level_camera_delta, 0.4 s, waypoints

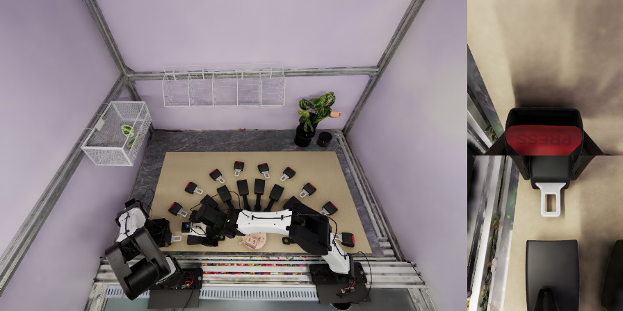R -159 867 247, -62 79 -3, -3 2 100, 0. L -300 883 249, 25 97 0, -2 1 100, 50. Camera 912, -2 79 61, 100 2 0

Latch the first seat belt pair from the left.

R519523496499500495500 L510496500500498500484
